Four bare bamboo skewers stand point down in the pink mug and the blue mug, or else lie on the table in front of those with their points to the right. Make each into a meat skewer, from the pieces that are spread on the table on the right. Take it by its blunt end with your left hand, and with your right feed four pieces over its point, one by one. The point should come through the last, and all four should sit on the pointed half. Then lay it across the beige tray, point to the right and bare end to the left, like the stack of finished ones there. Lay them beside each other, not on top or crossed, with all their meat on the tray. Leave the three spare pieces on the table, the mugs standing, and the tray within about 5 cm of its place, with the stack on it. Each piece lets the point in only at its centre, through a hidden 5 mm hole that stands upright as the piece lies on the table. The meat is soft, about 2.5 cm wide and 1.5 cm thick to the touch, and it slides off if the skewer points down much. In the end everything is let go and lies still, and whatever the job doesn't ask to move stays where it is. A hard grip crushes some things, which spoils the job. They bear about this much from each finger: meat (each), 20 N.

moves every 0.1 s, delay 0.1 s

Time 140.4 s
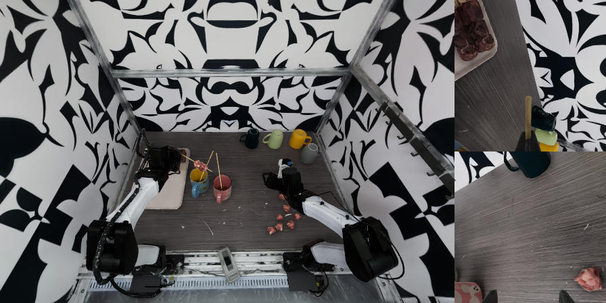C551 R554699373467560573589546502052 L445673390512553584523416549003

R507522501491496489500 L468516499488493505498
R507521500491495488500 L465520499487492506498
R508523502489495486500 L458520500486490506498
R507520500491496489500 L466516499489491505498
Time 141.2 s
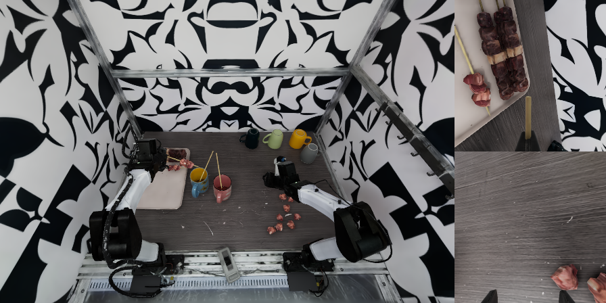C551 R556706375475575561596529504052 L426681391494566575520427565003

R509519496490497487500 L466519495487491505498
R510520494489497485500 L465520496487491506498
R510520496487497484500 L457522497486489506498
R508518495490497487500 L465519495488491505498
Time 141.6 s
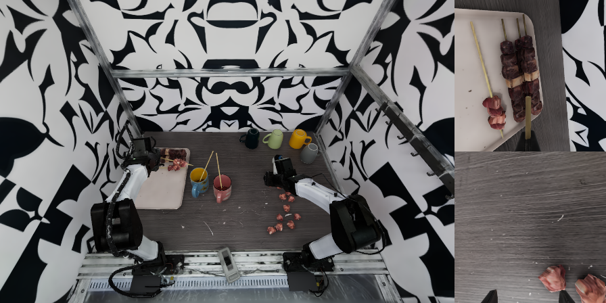C551 R558709376482582554598518504052 L416686392484572568517434573003

R508518493489497487500 L466521494487491505498
R508520491488497486500 L466522495487491505498
R507518494489497486500 L465523496487491505498
R508519493491497488500 L466531493486489506498
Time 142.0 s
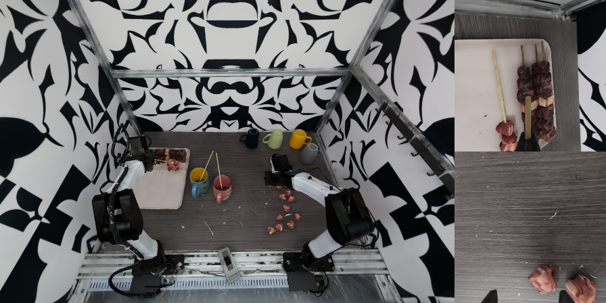C551 R559711377489587547599509506052 L406691392475576560513441580003

R509519492492498490500 L471536492485489506498
R508517492493499492500 L480538493486489506498
R506514494495499494500 L486539493487489505498
R504510495496500496500 L490534494490490504498
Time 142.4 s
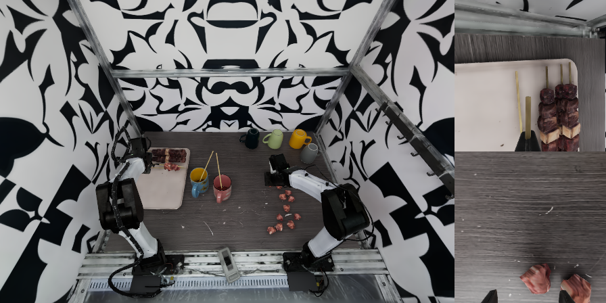C551 R561714376494590543600503508052 L399702392467581548509452587003

R504509495497500496500 L492530495492491504498
R503509495497500497500 L495528496494494503498
R503509495497500497500 L496527494495495502498
R503509495497500497500 L496522492495496501498
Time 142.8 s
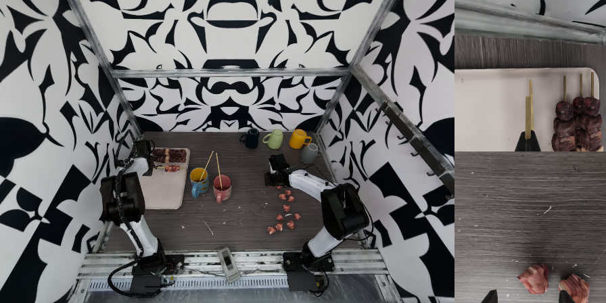C551 R561714376495590543600501508052 L397709392461582543505455589003

R502507495497500498500 L497523491495496500498
R501504496 L498522491495497500498
R500502498 L498522491495497500498
L498523490494497500498
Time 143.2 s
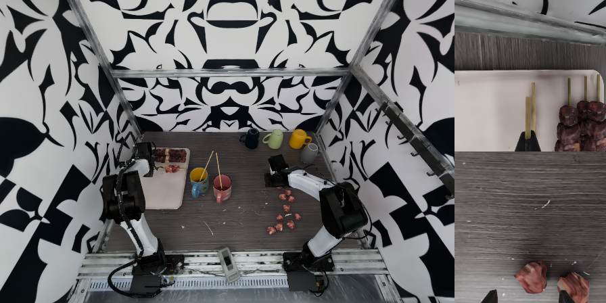C551 R562716375497591540600500508052 L397713392460581543505455589003

L498522490494497500498
L498521490494497500498
L498522489494498500498
L499522489494498500498
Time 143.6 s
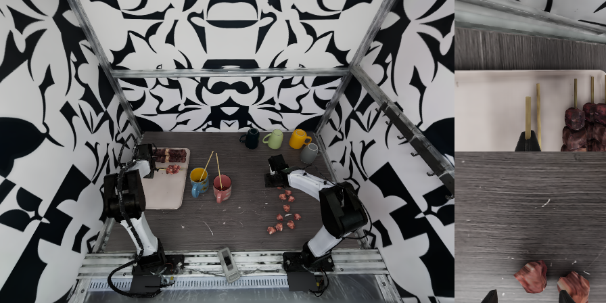C551 R562716375497592540600499508052 L397715393460581543504454589003

L499520489494498500498
L498517490493498500498
L498515490493498500498
L498514490494498500498
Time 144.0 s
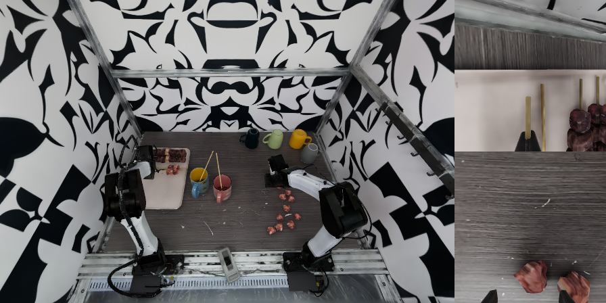C551 R562716375497592540600499508052 L397717392460581544504454589003

L498513490494498500498
L498512490494498500498
L499512490494498500498
L499509491495498500498
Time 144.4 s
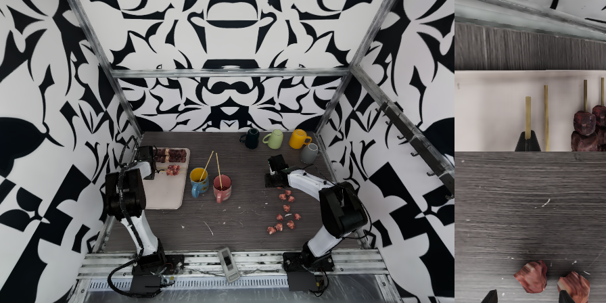C551 R562716375497592540600499508052 L397719392460581542504456590003

L500505493496498500498
L500502496
hold
hold
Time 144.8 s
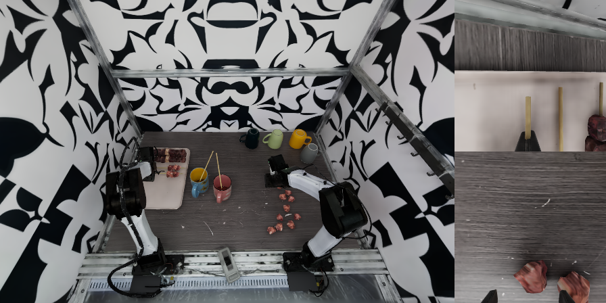C551 R562716375497592540600499508052 L396721389459583537502460592003

L500498502
L500498503
L500498503
L500497503
L500497503
L500497503
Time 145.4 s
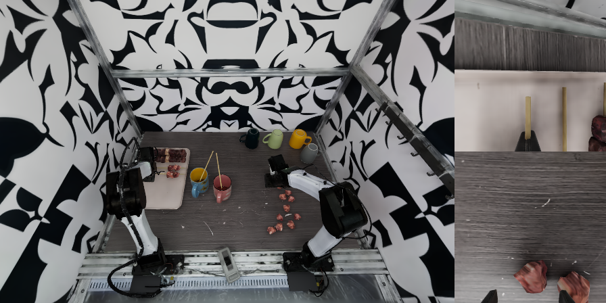C551 R562716375497592540600499508052 L396721389459583537502460592003

L500498502
hold
hold
hold
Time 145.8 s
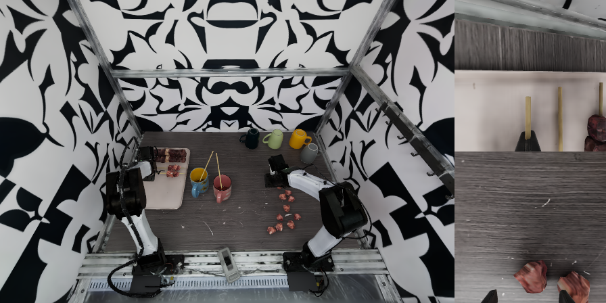C551 R562716375497592540600499508052 L396721390459583538502460591003

L500500500500500500538
L500501500500500499538
L504492497500501499524
L507484494
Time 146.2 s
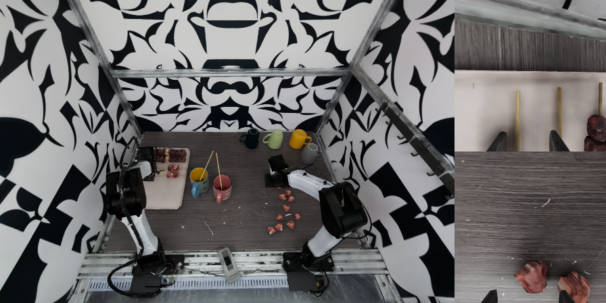C551 R562716375497592540600499508052 L396720390459583538502460591039

L512474489500502500500
L517464485
L519458483503508503500
L520461478502512505500
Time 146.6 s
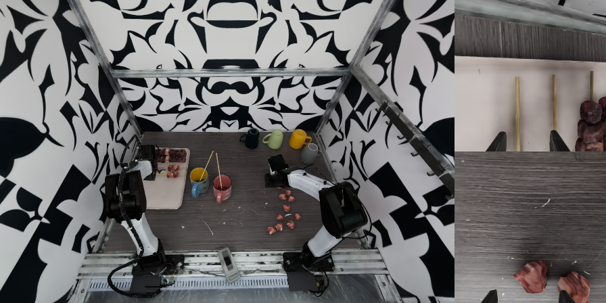C551 R562716375497592540600499508052 L400714389460583539505459591039

L521470473499518507500
L523475474498523509500
L526479475498526510500
L529480476498528511500
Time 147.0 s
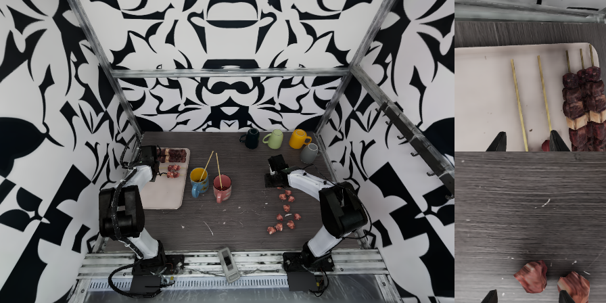C551 R562716375497592540600499508052 L407704382462580547522458588039

L531483477499530511500
L532484478500530510500
L533487478500530510500
L534488480501530510500
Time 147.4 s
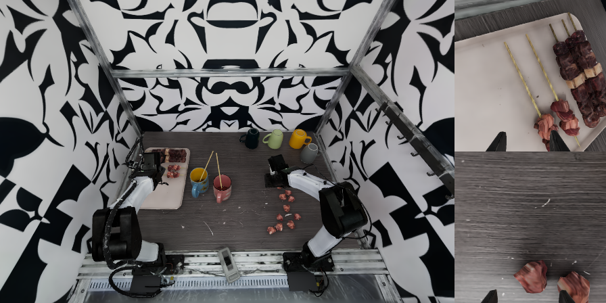C551 R562716375497592540600499508052 L416698374467577555548463579039

L535490480501530510500
L535492479501530510500
L535493478501530510500
L535495477500530510500
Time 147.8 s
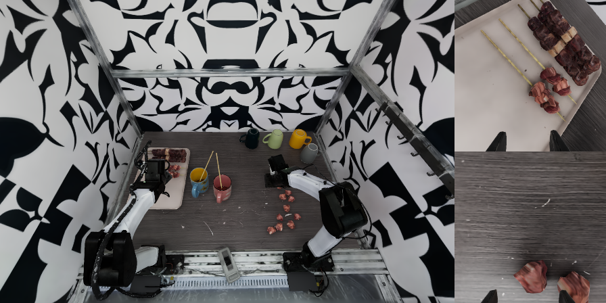C551 R562716375497592540600499508052 L427694368477573564572468562039

L535497476500530510500
L534500475500529510500
L535502474499529510500
L535503474499529511500
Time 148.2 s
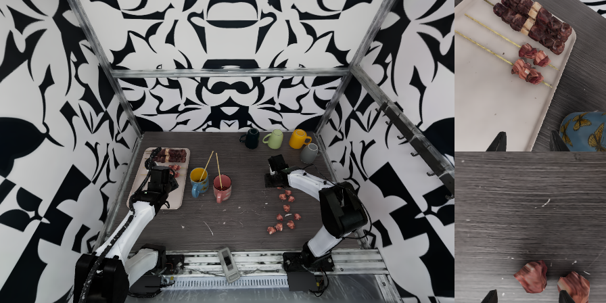C551 R562716375497592540600499508052 L438692361489571570589475539039

L535504475500529511500
L534506475500529511500
L534507476500528510500
L534508477500528510500
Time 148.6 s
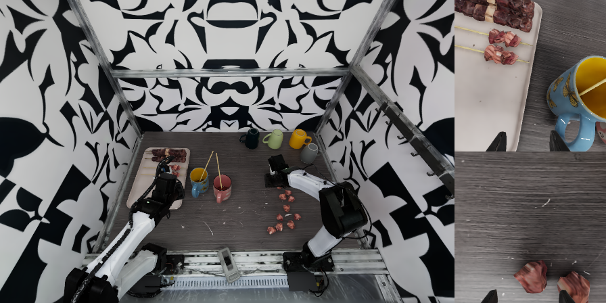C551 R562716375497592540600499508052 L449692354502570571598485512039

L534513483500528510500
L533517488500528510500
L525521500500524509500
L519522511502521506500
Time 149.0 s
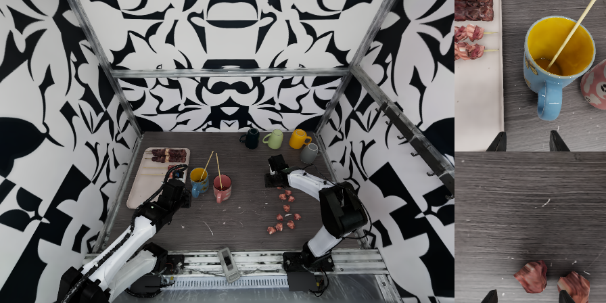C551 R562716375497592540600499508052 L459695349513572568599496485039

L514519517503515503500
L512514518505510500500
L511504515506507498500
L510502514506505497500
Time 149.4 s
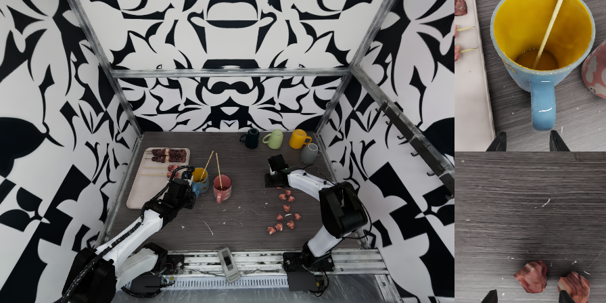C551 R562716375497592540600499508052 L462703352517576563596501473039

L508503513505504497500
L506505511504503497500
L505505509504503497500
L505503509504502497500
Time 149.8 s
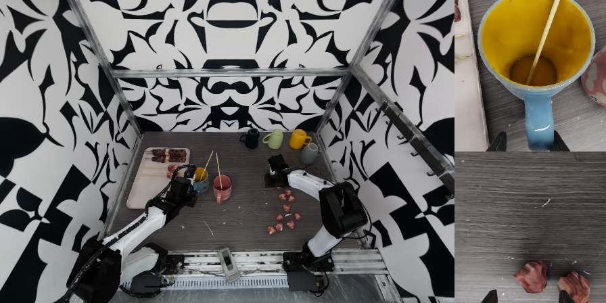C551 R562716375497592540600499508052 L463705355518575564596501471039

L505503509504502497500
L505504509503502498500
L505504508503502498500
L504503507503502498500
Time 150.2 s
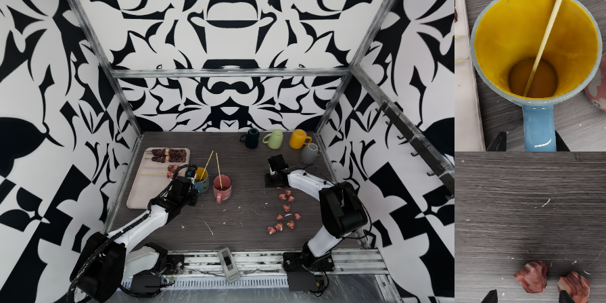C551 R562716375497592540600499508052 L464707357518574564596501471039

L504499505504502497500
L503498504504502497500
L502498503503502497500
L502499502503502498500
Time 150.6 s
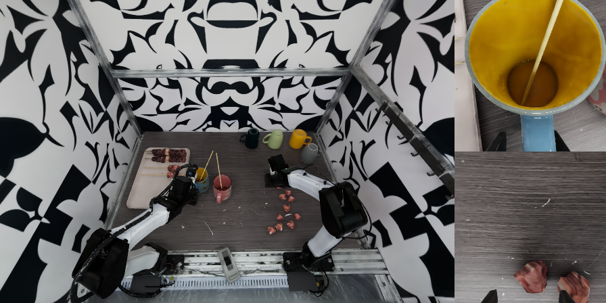C551 R562716375497592540600499508052 L465707358519574565596501471039

L502500501502502498500
L502499501502502498500
L502498501
L501498501
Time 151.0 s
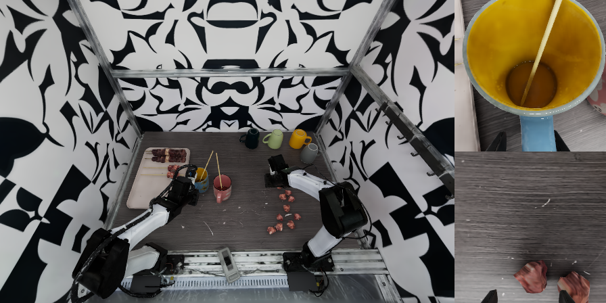C551 R562716375497592540600499508052 L465708358520573565595500470039

L501498500
hold
hold
hold
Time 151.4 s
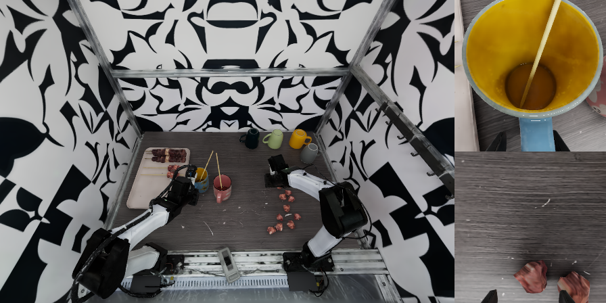C551 R562716375497592540600499508052 L465707359521572566595500470039

hold
hold
hold
hold
L501501499500500500470
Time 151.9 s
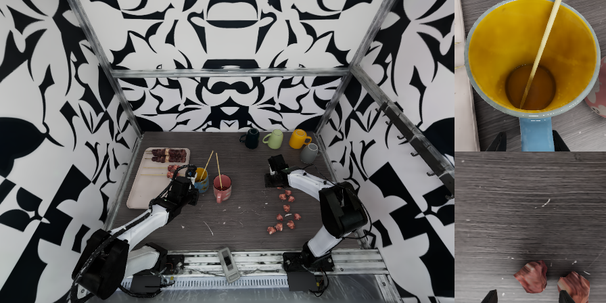C551 R562716375497592540600499508052 L465707359521572566595500470039

L502501499500500500470
L502500499500500500485
L502500499500499501493
L502500499500499501493
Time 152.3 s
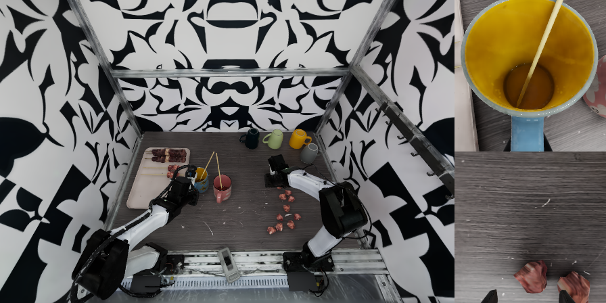C551 R562716375497592540600499508052 L465707358522572566595500469017

L501500500500499501493
L501499499500498500490
L500497499499497500490
L499496499499494500490
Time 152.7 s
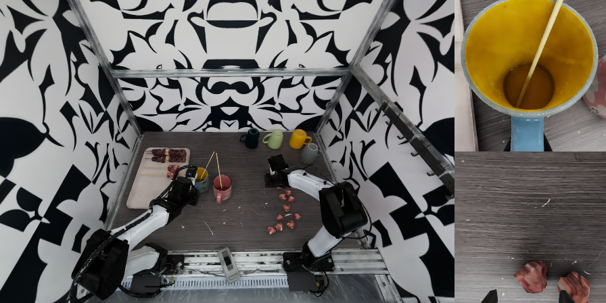C551 R562716375497592540600499508052 L465707358521572567595500470017

L498495498500492500490
L497495498500488501490
L495496499500486501490
L493496500500483501490
